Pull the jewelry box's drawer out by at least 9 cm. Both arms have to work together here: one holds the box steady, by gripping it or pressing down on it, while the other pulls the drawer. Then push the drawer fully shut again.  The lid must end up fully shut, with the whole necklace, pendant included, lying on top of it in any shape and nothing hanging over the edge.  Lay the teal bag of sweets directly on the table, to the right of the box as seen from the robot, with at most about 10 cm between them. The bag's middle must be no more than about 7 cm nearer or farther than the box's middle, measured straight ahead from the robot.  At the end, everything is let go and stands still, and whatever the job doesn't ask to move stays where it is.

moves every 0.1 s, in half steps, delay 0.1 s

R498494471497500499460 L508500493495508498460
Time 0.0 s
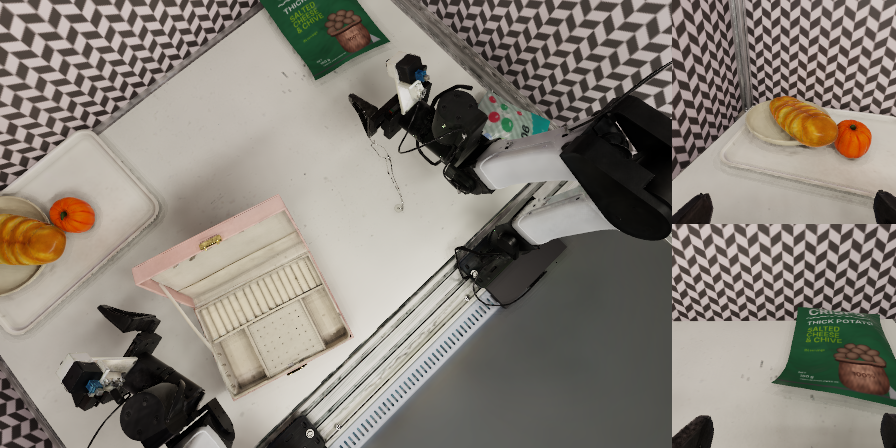C579 R522656345431516571572500570080 L407653233413504549549499587080

R495490441495500496460 L515498485491516496460
R495482416495498496460 L523496479485524494474
R500486441494502497470 L520500487486522496493
R506502449490506494480 L527516495482526492500
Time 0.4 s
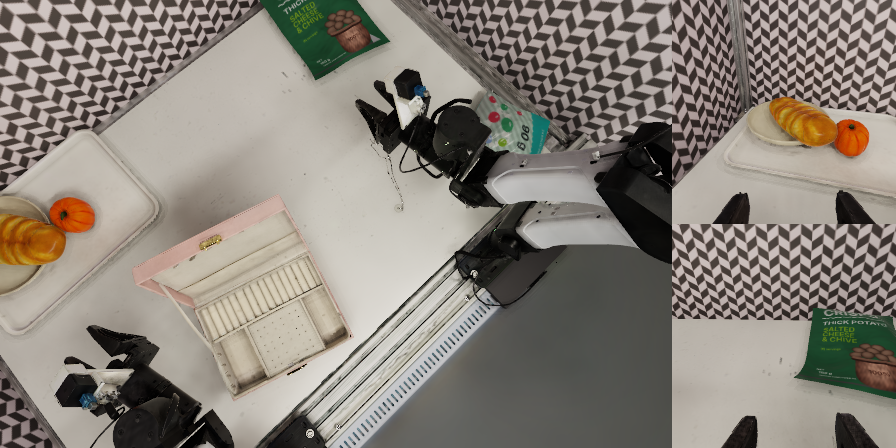C579 R520650334428514568569500573026 L408648229415503553553500585045

R507512442487508489494 L529532495474530487500
R503508421487506489500 L534528486474532487500
R508504448491508491500 L527520492481528490500
R514510454490512490500 L532532496477530487500
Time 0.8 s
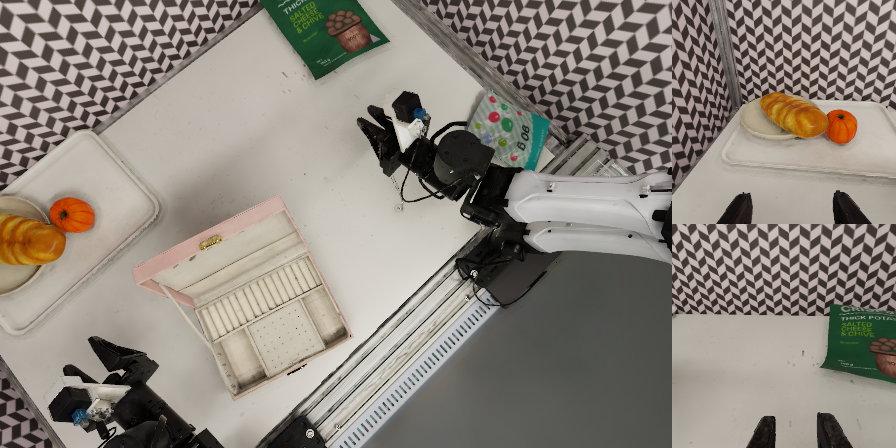C579 R519649322428519566568501574021 L411648226422510562562505578044

R513514448488512486500 L535538497475532484500
R506500424490508490500 L535526490476534486500
R507490451493510495500 L529512495484528491500
R509484459493514495500 L530510500484532491500
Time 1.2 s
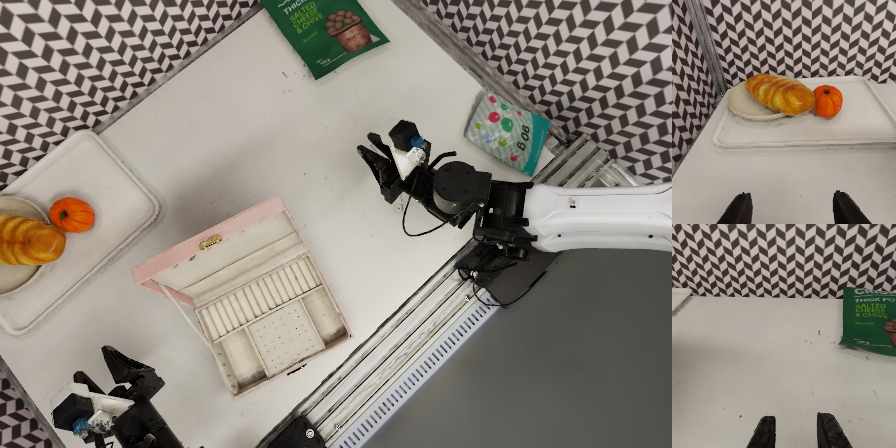C579 R519650310428526564567500575021 L414651223430521568571507570044

R508484452493514495500 L531508499482534492500
R503476430493510495500 L531500490482536492500
R505478454495512498500 L529494498486530496500
R510480460496516497500 L534496500485532494500
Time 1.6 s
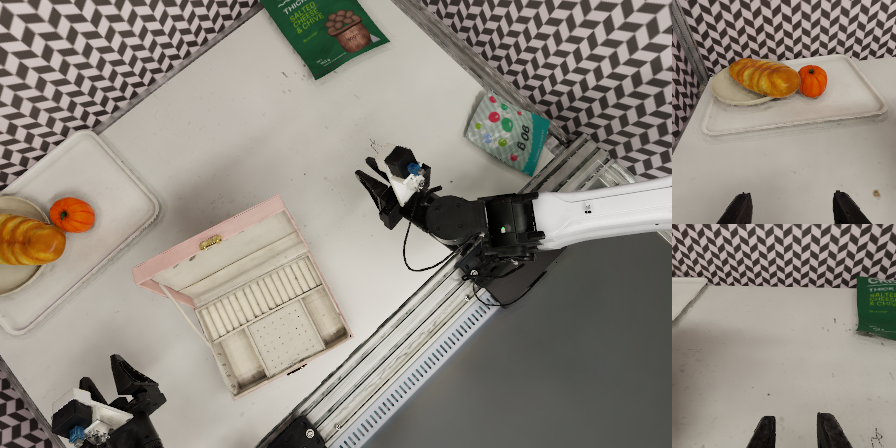C579 R518648298428530563566501575021 L417652220439529574579509561044

R511484453495514496500 L538502495485534492500
R505478429494510497500 L536496487485536492500
R507478455495512498500 L530492493489530497500
R511480458496514497500 L537494496488532495500
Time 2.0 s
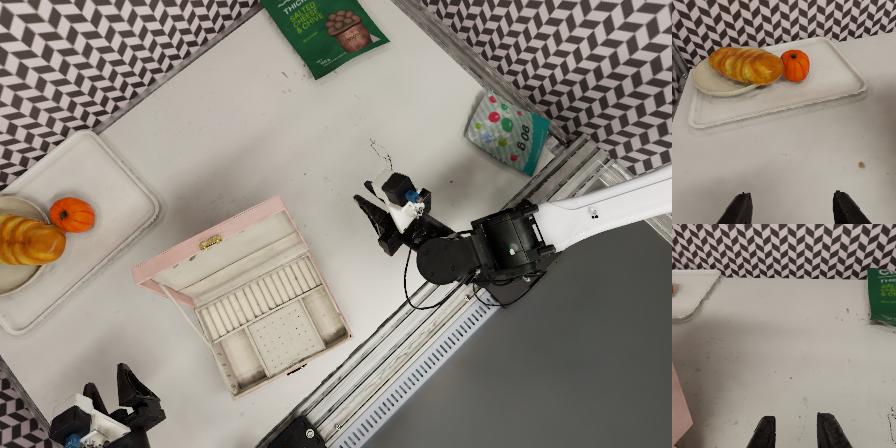C579 R517646287429534562566502575021 L419652218449537578585510551044

R513484452495514496500 L540498494487534493500
R508478430495510496500 L538492486485536494500
R509480454497512499500 L532492492491530496500
R515482460499514498500 L538498495490532494500
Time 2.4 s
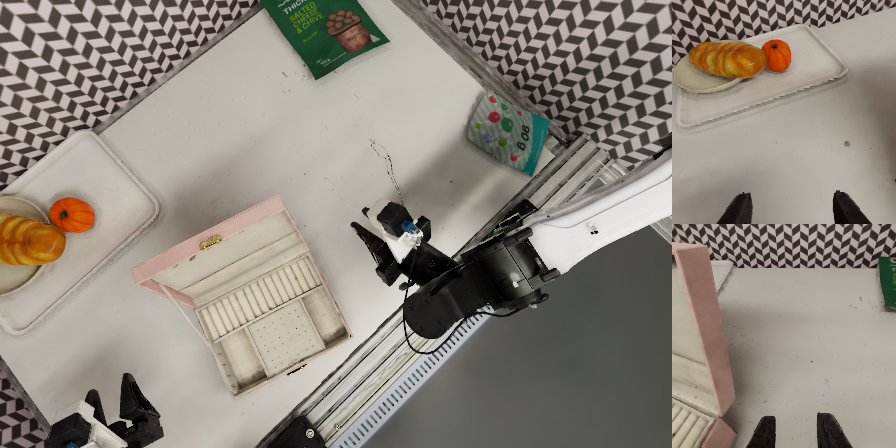C579 R515644276429538560566503575021 L421650215457543580590512542044

R516484455499512498500 L544502492488534491500
R508478432498508496500 L542494486486536492500
R511480458500508500500 L535490490493530495500
R511486462502510499500 L543494491493532495500
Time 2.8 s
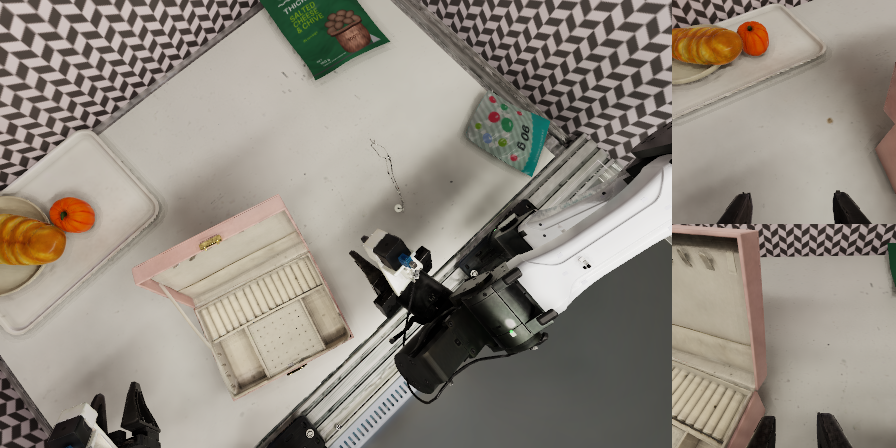C579 R515643264432542559567504574021 L425652212470552580595511529044

R512488455502510499500 L546496489493534490500
R502486433501506497500 L544490485491536491500
R499494428501504497500 L546488484491538491500
R502500433500506496500 L554488482490538490500
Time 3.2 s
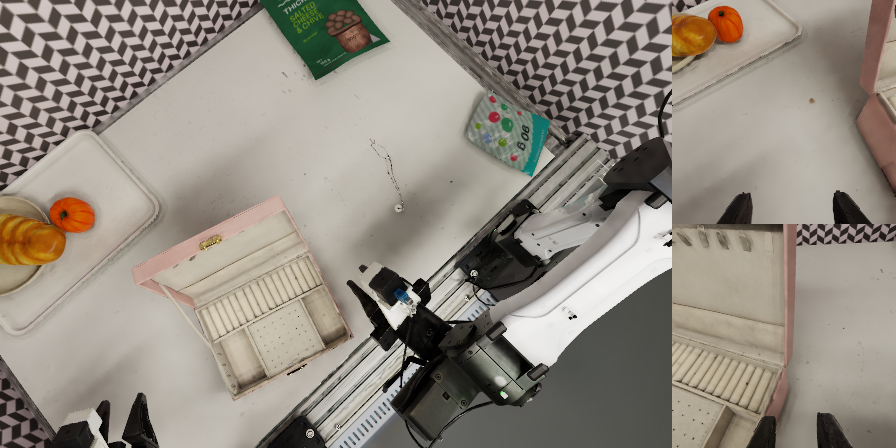C579 R514643253432544559568505573021 L427652210482559579598509516044

R501506436499504494500 L554490482491538487500
R500516432498504492500 L553490480489536488500
R498520433497502490500 L554492478486536487500
R496526429497502490500 L556492477486534487500
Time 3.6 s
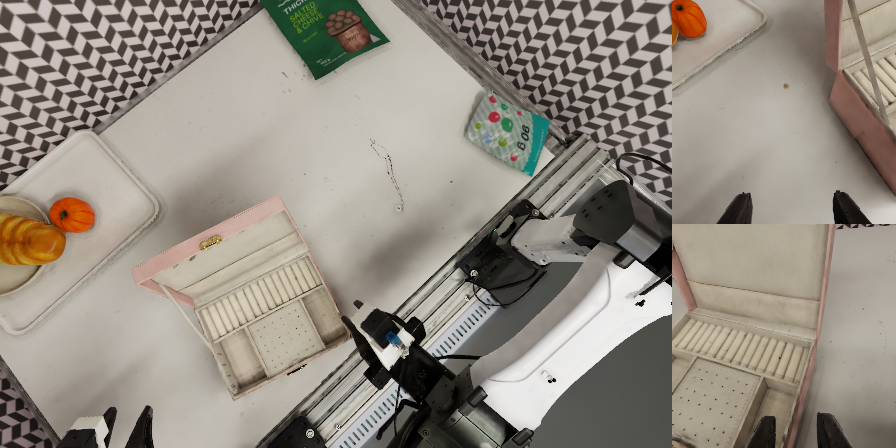C579 R511646239434549557568507573021 L432651206498566576600506497044

R494532430497500490500 L545492482491526487500
R492536431497500490500 L536494492496516488500
R492538431497500490500 L528494496500508491500
R498526454500500491500 L522492499501504493500
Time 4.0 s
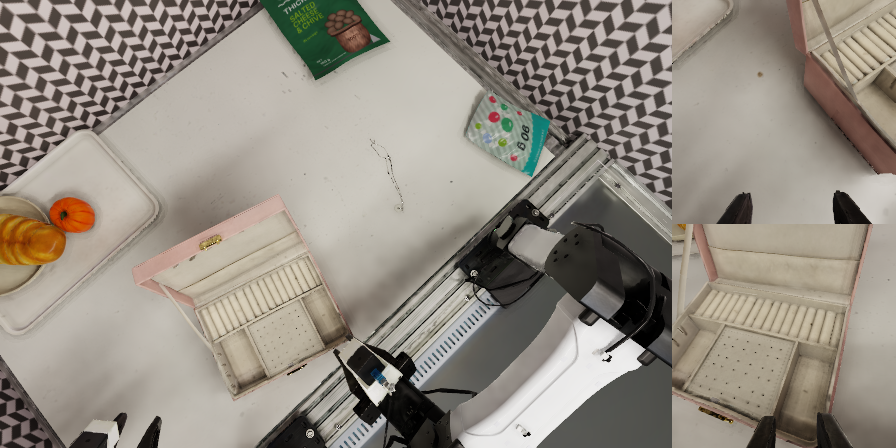C579 R508653227436554554568509572021 L435651204505569573599505489044

R497526452501500490500 L519490501502502492500
R496528447501500490500 L517490502502502492500
R491534437500498491500 L514490501502502492500
R499532453504498491500 L508492502
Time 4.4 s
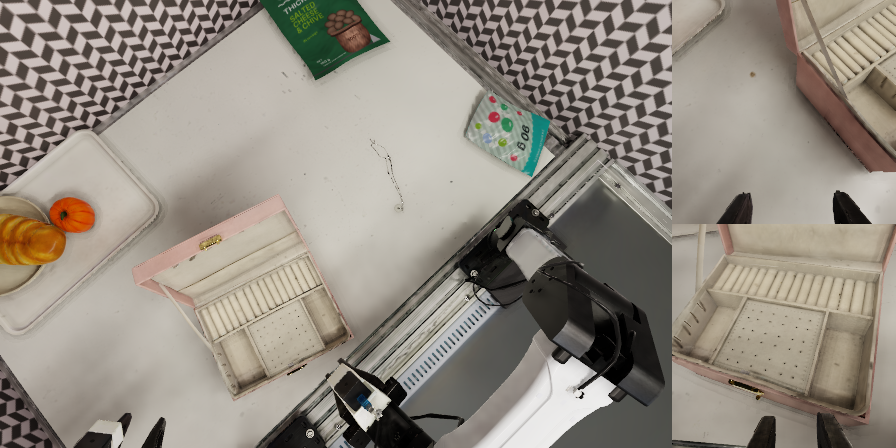C579 R506658217437558552568510572021 L437651204508568573599502487044

R502526462504498491500 L504494500
R501520468505500493500
R500518470505500493500
R505518475507498492500
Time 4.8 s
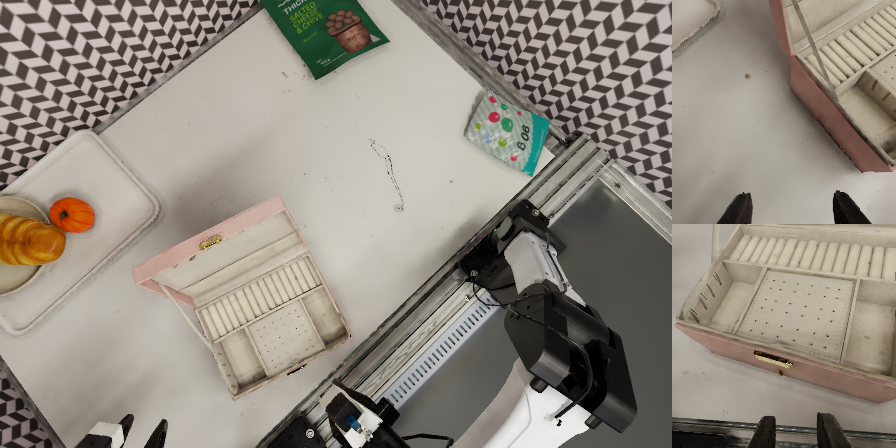C579 R504661210438560550569511572021 L437650204509568573599501487044

R507516483507498492500
R508512485508498493500
R507510487508498493500
R507512487508498493500
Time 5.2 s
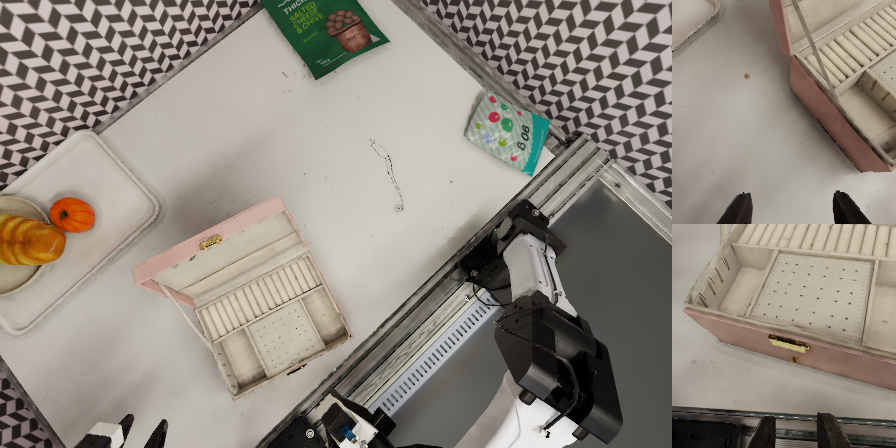C579 R503663207438561549568512572021 L437650204509568573599500487044

R508512489510498493500
R508512489510498493500
R509508495511498494500
R512506501511498494500
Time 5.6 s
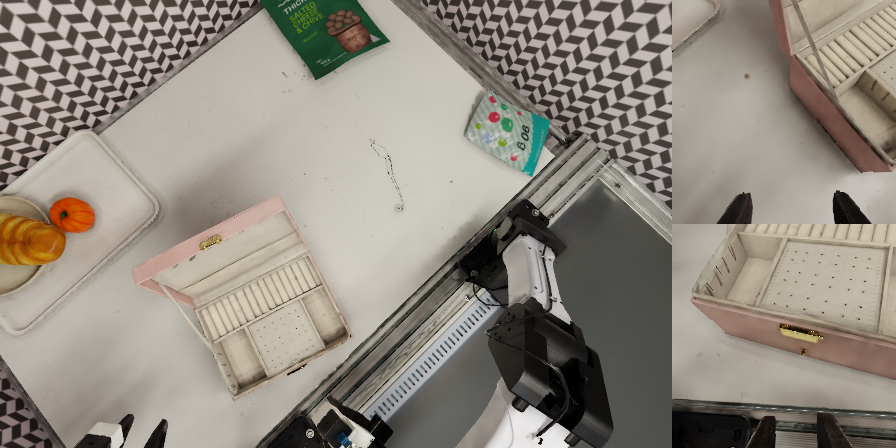C579 R502665205439563548568511572021 L437650204509568573599500487044

R512502505512498496500
R512502505512500496500
R512502505512500496500
R511502503512498496500
R509502504510498497500
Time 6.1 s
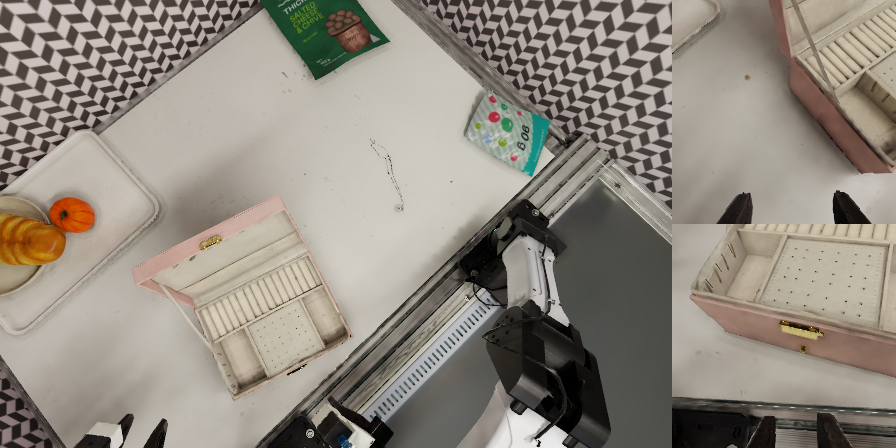C579 R503665205439562549568509572021 L437650204509568573599501487044

R506500506506500499500
R501498506
R497498504
R496498502
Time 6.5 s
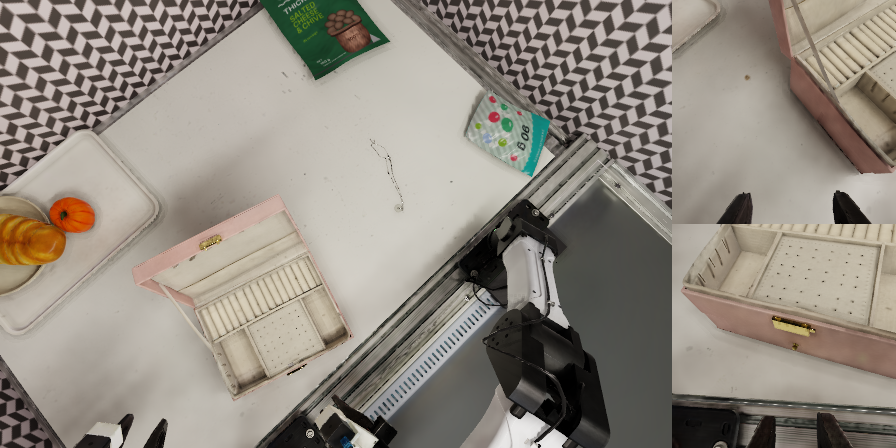C579 R504665205440562551568507573021 L437650204509568573599501487044

R496498500
R496498500
R496498500
hold
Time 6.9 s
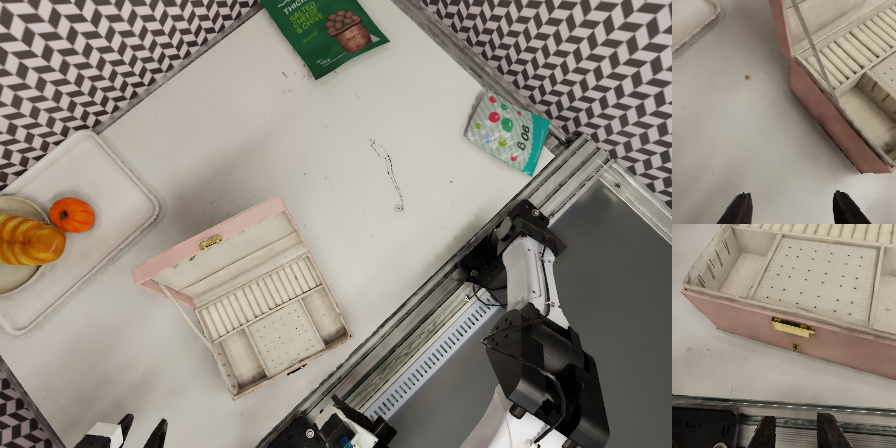C579 R504665205440561551568507573021 L437650204509568573599501487044

hold
L515510510490486499500
L531518520480472497500
L550528525470462496500
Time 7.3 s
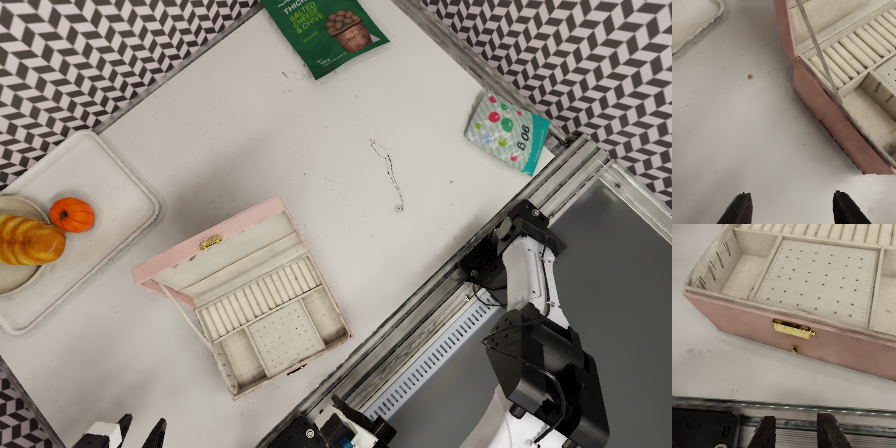C579 R504665205440561551568507573021 L440650207504570571600502491044

L551534522464452492500
L539542517461442487500
L528548514460436485500
R484526509495506496500 L515544508461434487500
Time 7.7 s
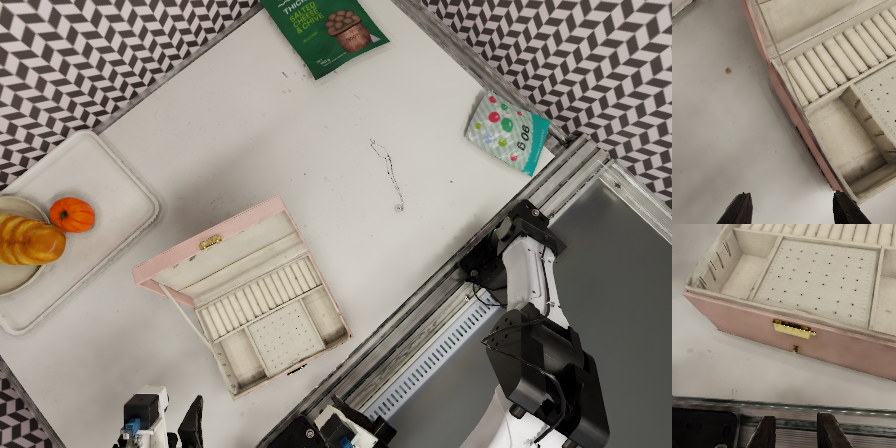C579 R504665205440561551568507573021 L453654213498580559600499504044

R471550518492510493500 L504540503466432491500
R464570522491514491500 L493536499469434497500
R462584527489516488500 L489534501471436502500
R468590524487516484500 L488532502472438504500
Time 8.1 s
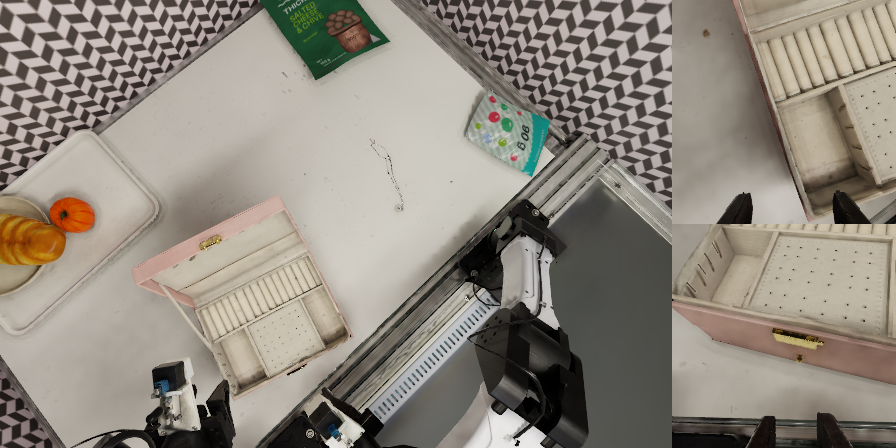C579 R498672209444563554574509567021 L458658214495588547598495520044

R473586521487514484500 L486532503476440506500
R481570519488510486500 L482542505481450508500
R488552516490504490500 L479546507490458510500
R493538513493500490500 L477544508495468512500
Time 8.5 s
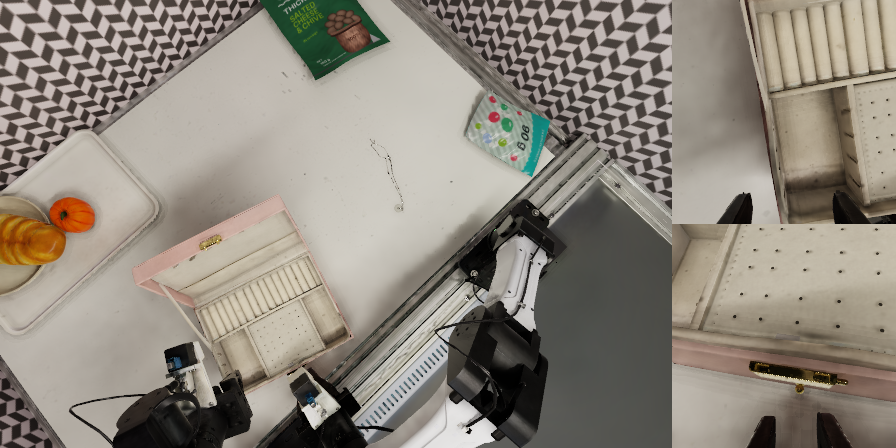C579 R492682214451567555579509560021 L461663216490594534593496536044

R499530510495498491500 L475538509500476513500
R499520507493498492500 L474530512503484514500
R501516506496498493500 L473526510505486513500
R504514507496498493500 L475524509504490512500
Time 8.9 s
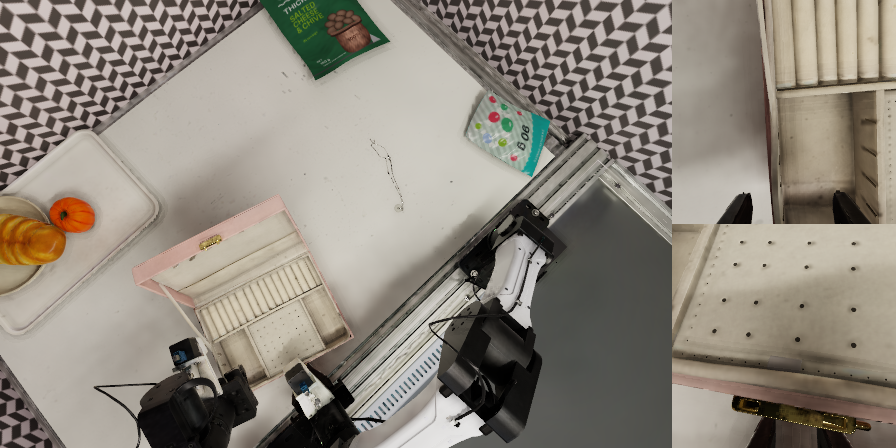C579 R491685216451568554579509560021 L460669216488594532590497543044

R506510506496498493500 L478522510504492512500
R507510508496498493500 L480522509502492512500
R505506509496498493500 L480522509502492512500
R504504507495498496500 L479518507502492512500
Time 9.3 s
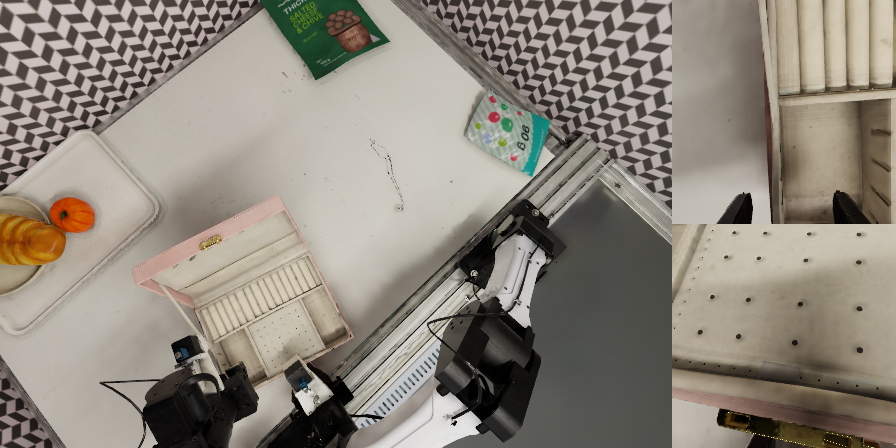C579 R491686217452569555579508560021 L460672217487594532590497543044

R505500502495498496500 L480514504504494512500
R505498502495498496500 L480508504504494512500
R505494502495498496500 L481506503501494511500
R504494503 L483506502501494511500
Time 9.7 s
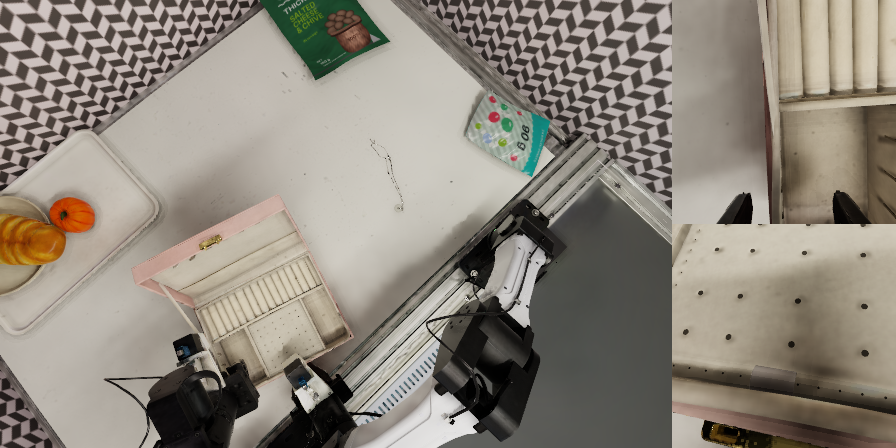C579 R491687217452569554579508561021 L460673217487594532590498544044

R505494502 L483504502501494511500
R504490503 L484504500503494510500
R503486501 L488502499501496506500
R500486500 L494502501
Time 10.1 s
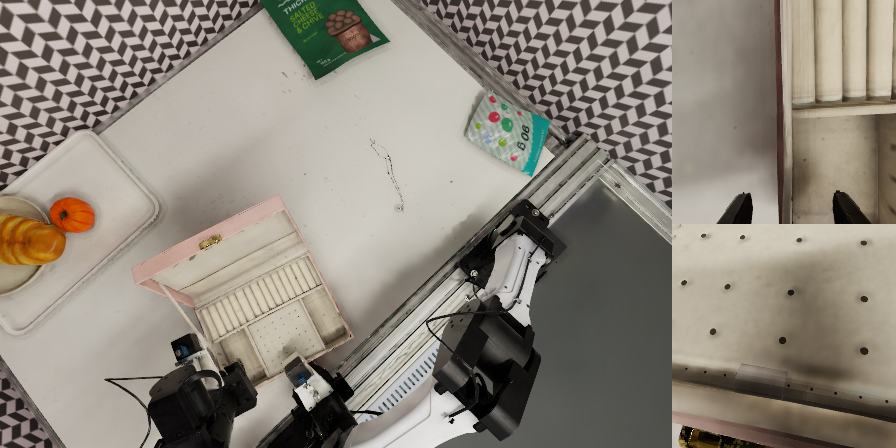C579 R491688217453571553579507561021 L458674217483593532589501545044

R500490500
R500496500
hold
hold
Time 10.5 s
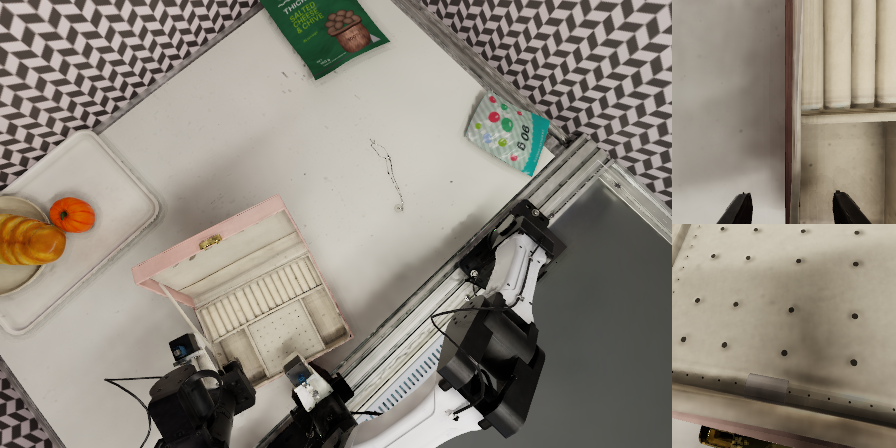C579 R491686217453571552579508561021 L457674217482593532589502546044

hold
R499498503503500501480 L502500499499500498460
R496494505503500501480 L502500499499500498460
R497494506502500499494 L502500499500500500478
R497494506502500499494 L501500497500500500494
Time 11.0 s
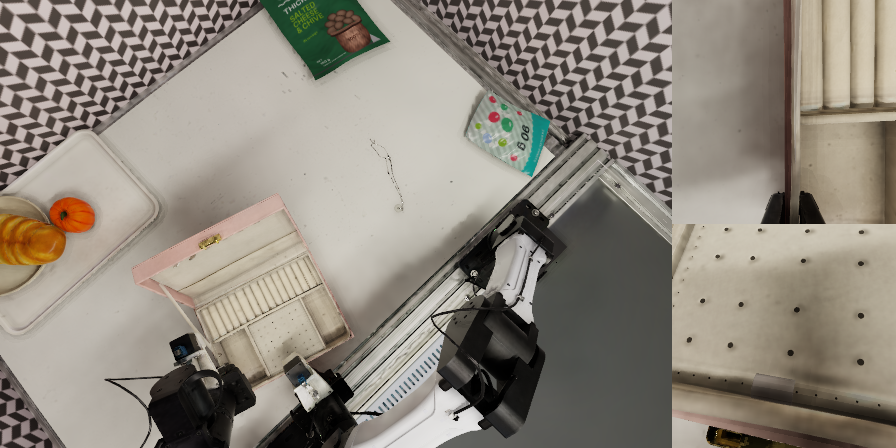C579 R491686217452571552579508561007 L457674217482593532589501546007

R498494505502500499494 L501500497500500500494
R498494505 L501500497500500500494
R497496506
R498496505
R501496497
R505496488
R517494468 L499500503
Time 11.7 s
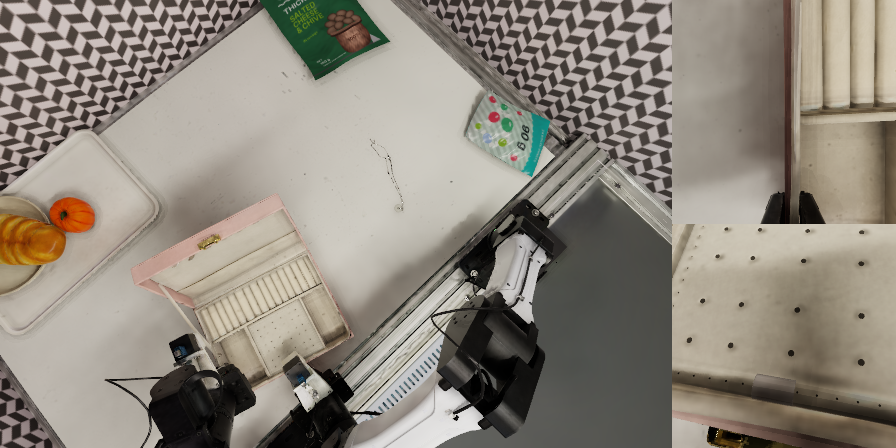C579 R491686217453571552579508561007 L457674217482593532589501546007

R527496449 L496500509
R532496437 L493500513
R537496430503500505494 L492498515
R534496436504500507494 L493496520
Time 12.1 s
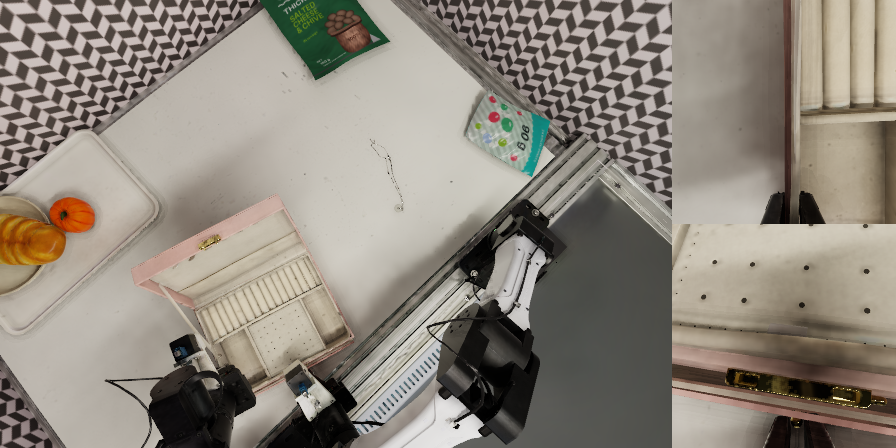C579 R495686210455573552580506560007 L457674217482593532589501546007

R524496455504500507494 L493496520
R519498464504500507494 L491496521
R515498469504500507494 L491498521
R517500468504500507494 L490498524
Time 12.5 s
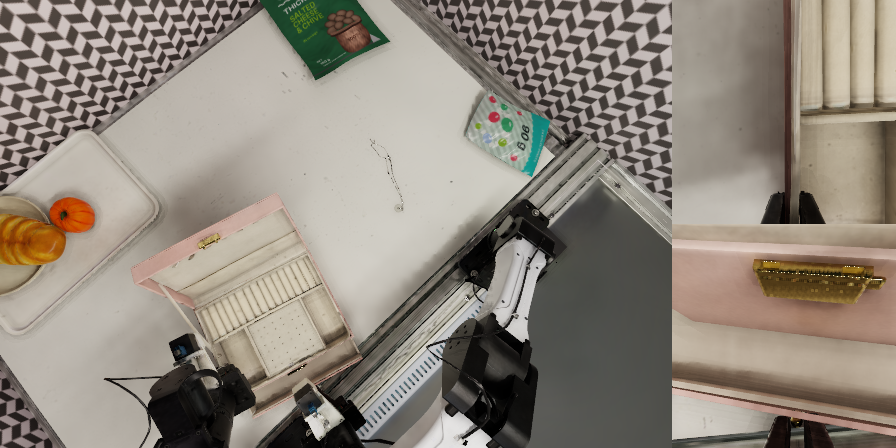C579 R497686206456573552580506560007 L457673217482593531589501546007

R515500469505498509494 L490498524
R515500469505498509494 L490498524
R515500469505498509494 L490498524
R515502469505498509494 L488498525
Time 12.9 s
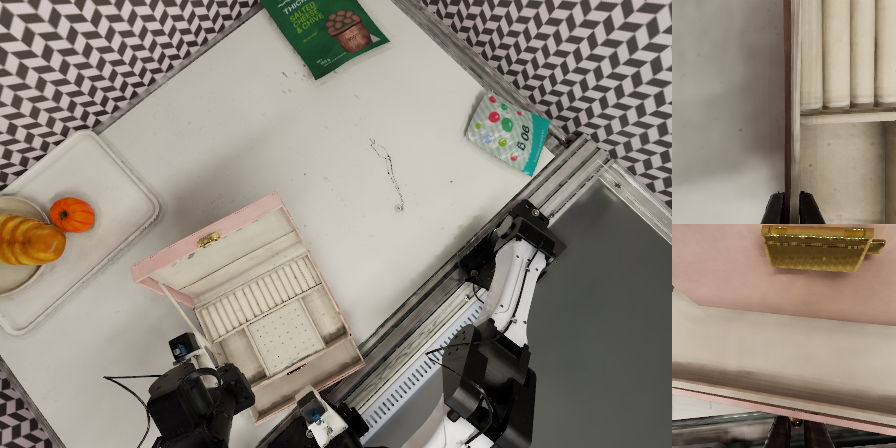C579 R498685203456573551580506560007 L457673217482593531589501546007

R513502473507498508494 L488498525
R511502478507498508494 L488498525
R508502482507498508494 L490500524
R507502487507498508494 L490500524
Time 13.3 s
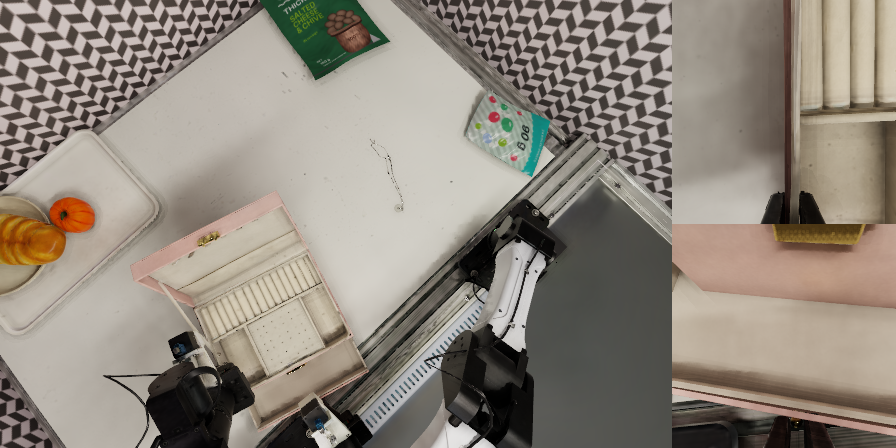C579 R499685201456573552580506560007 L457673218482593531589501546007

R507504487507498508495 L490500524
R505502488505498509495 L490500524
R505504488507498508494 L490500524
R506504490505498509495 L490500524
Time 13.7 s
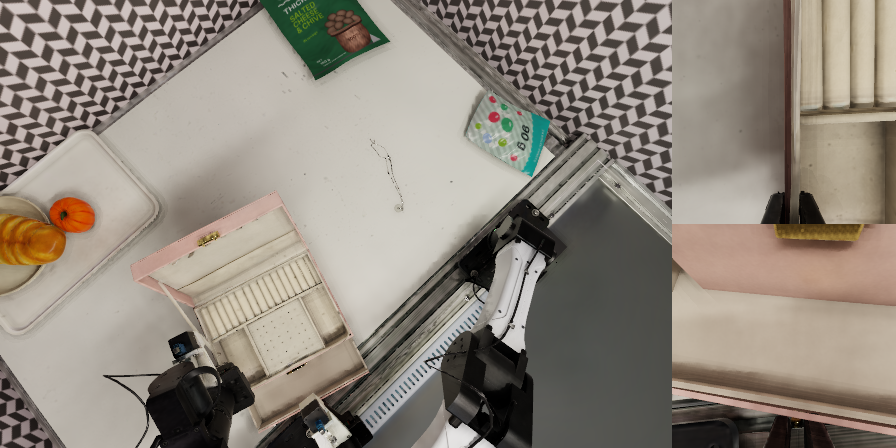C579 R500685200456573552580506560007 L457673218482593531589501546007

R502504492507498508495 L490500524
R499502498506498506494 L490498524
R496502502 L491498521
R496502505 L491498521
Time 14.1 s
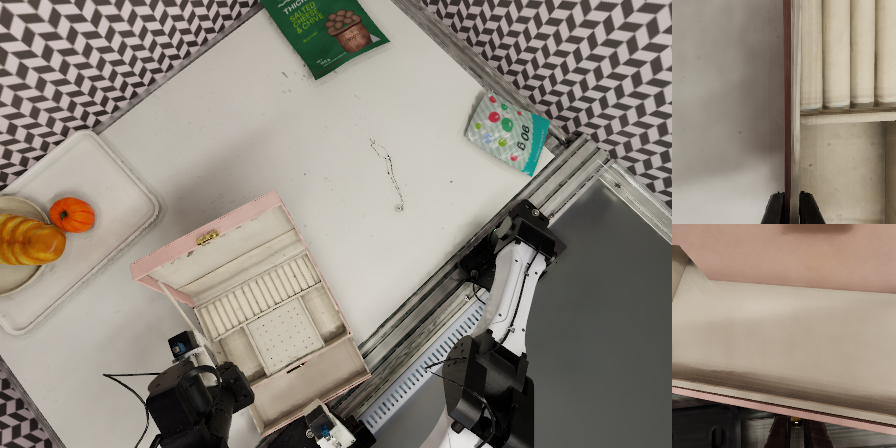C579 R500686199454571552579507560007 L457674218482593531589501546007

R496500502 L492498518
L492498518
L493498517
L493498517
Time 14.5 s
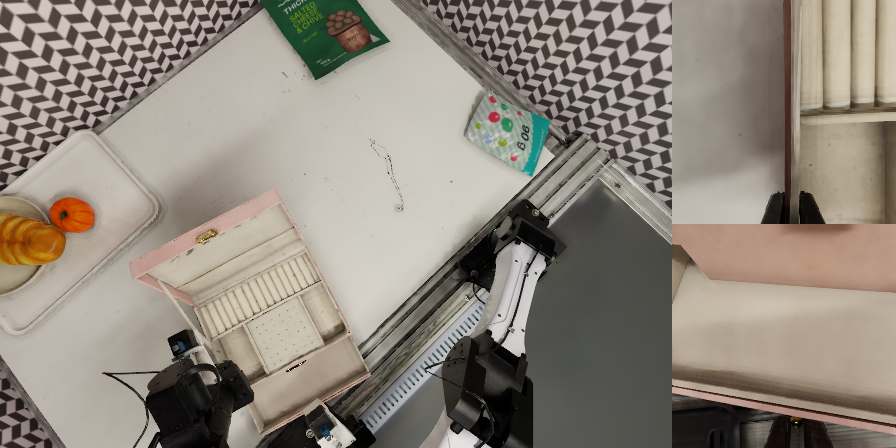C579 R500686199453571553579507560007 L457674219482593531589501546007

L494498515
L494496515
L494496515
R499498498 L492494515
R502500495 L492492518
R502500495 L491490521
R500500496 L489488522
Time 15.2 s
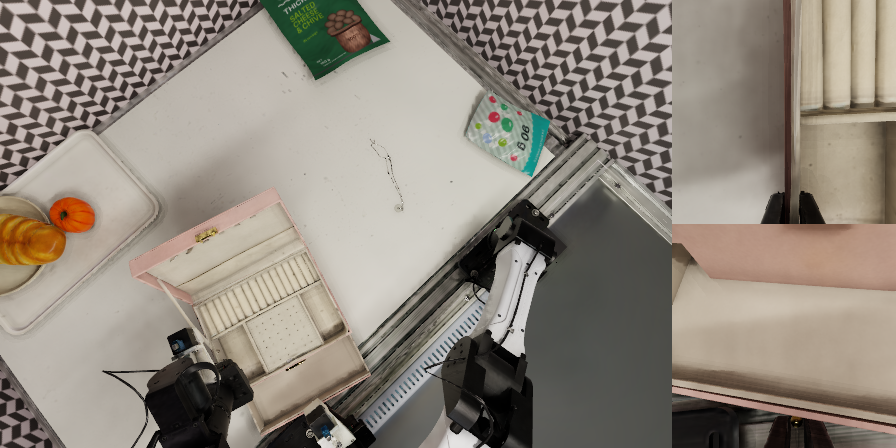C579 R500686199453570553579507560007 L456674219482594531589501546007

R500500496 L491488521
R502500495 L492488518
R502500495 L493490517
R502500495 L493490517
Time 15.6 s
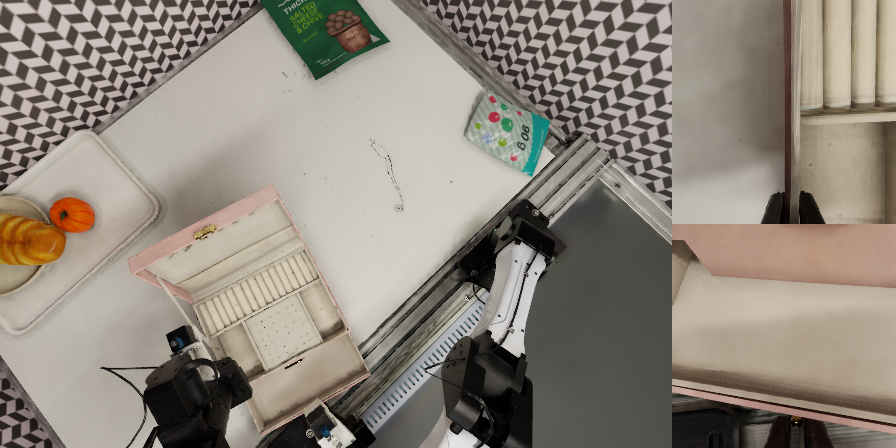C579 R500686199453570554579507561007 L456674219483594530589501546007

R502500495 L492490515
R500500496 L492490515
L493488517
L493490517
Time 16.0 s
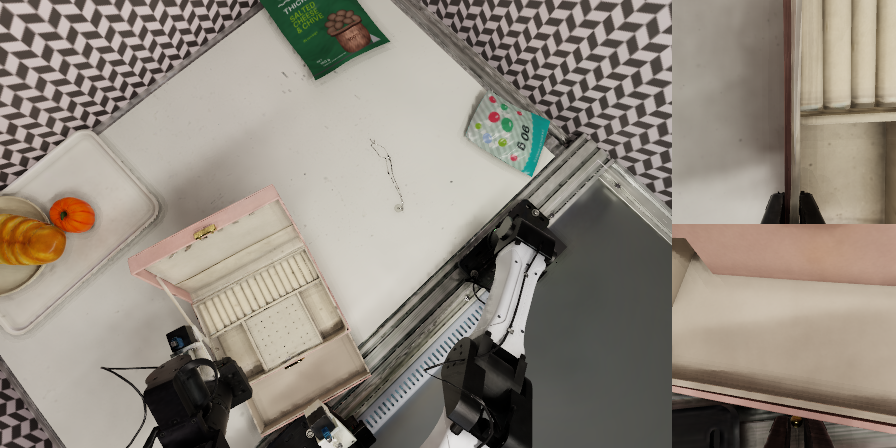C579 R500686199453570554579507561007 L456674219483594530589502546007

L493490517
R501500497 L491486521
R502500495 L489484526
R502500495 L488484525
R501502497 L490484524505502502494
L493486520506500503494
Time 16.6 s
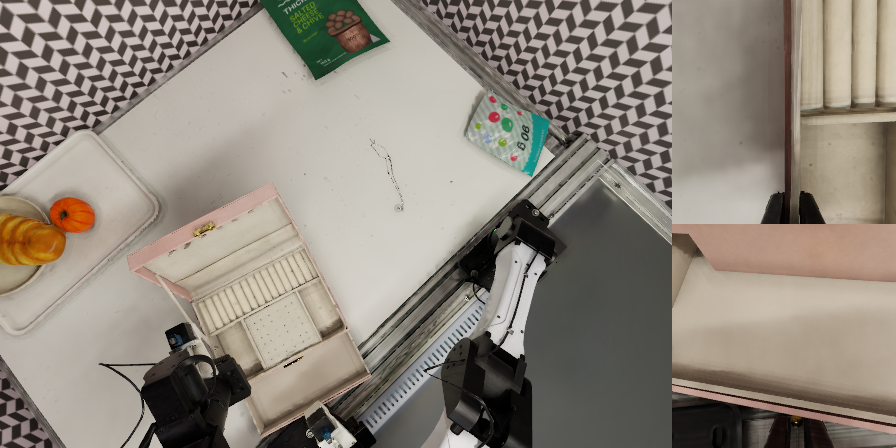C579 R500686199453570553579507561007 L456674220483594530589502546007

L493486520506500503494
L492486518506500503494
L492486518506500503494
L492486518506500503494
L492486518506500503494
L492486518506500503494
L492486518506500503494
L492486518506500503494
L492486518506500503494
L493486517506500503494
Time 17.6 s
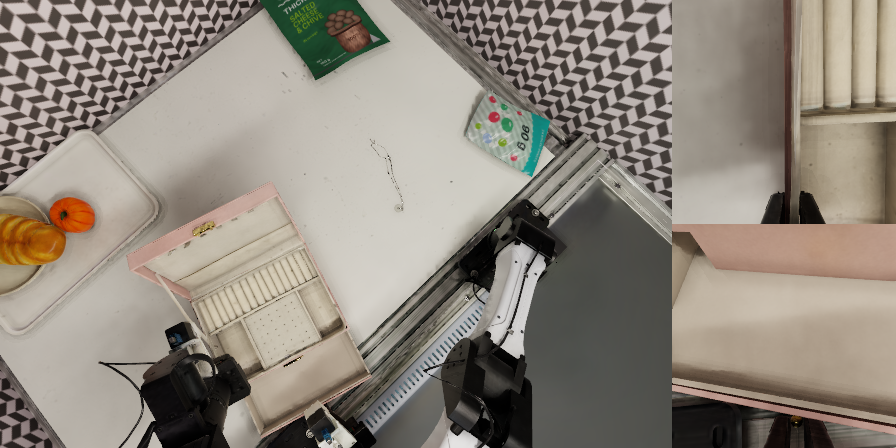C579 R500686199453570554579507561007 L455674221483594529589502546007

L493484517506500503494
L492484515506500503494
L492486514506500503494
L494488510505500502494
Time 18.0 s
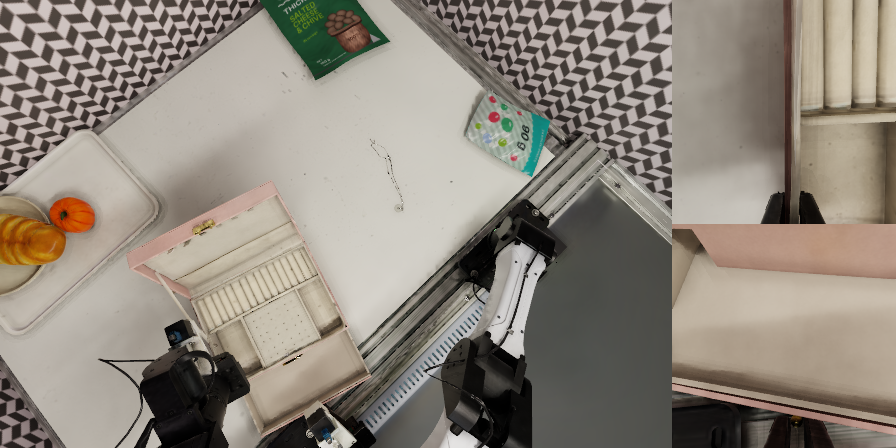C579 R500686199452570554579507561007 L455674221483594529589502546007

L496490509505500502494
L496490509505500502494
R488500525 L501492502
R475500550 L504494495
R474498553 L507494492
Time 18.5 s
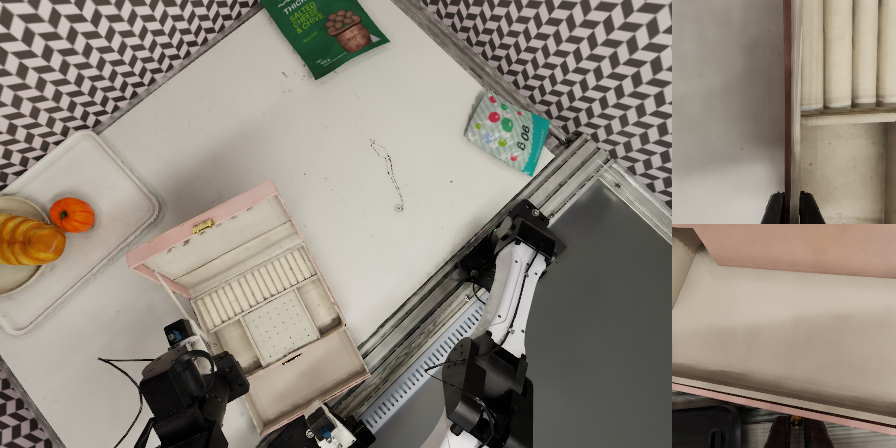C579 R499686202450569553577508563007 L455673221482594529588502547007

R468498558496504497494 L509496488
R469498560495506496494 L512498484
R472498558495506496494 L513502482
R478496551494506494494 L516504482
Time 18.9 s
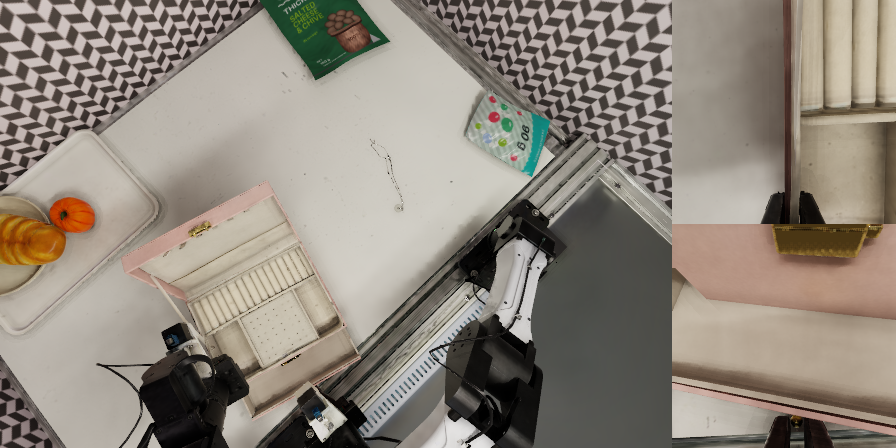C579 R494686209449568553577508564007 L455673220480593530588503548007

R483496541494506494494 L517506482
R488496536493506492494 L518508479
R490496533492506493494 L520510478
R492496532492508493494 L521510480501506497494
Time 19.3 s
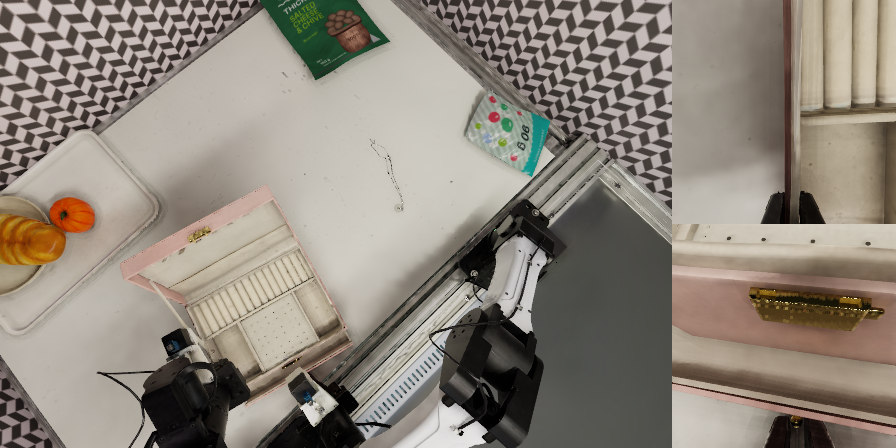C579 R492686213449567553576507564007 L455672218479593531587503549007

R495496525493508495494 L520510482500506496494
R496496522491508496494 L517510486498508496494
R497496524491508496494 L517510489498508496494
R495496528491510496494 L518510490498508496494
